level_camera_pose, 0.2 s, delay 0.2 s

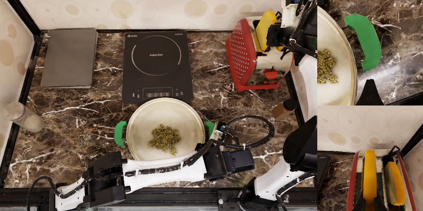R 380 585 535, -3 58 81, 100 0 4, 11. L 163 761 157, 14 91 40, 92 3 -39, 0. Camera 847, -1 92 40, 100 1 0
R595646384497558581600500504011 L541690289514591540592503461000

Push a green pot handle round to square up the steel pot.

R594652385496555584600500505010 L539676290526583549592494461000
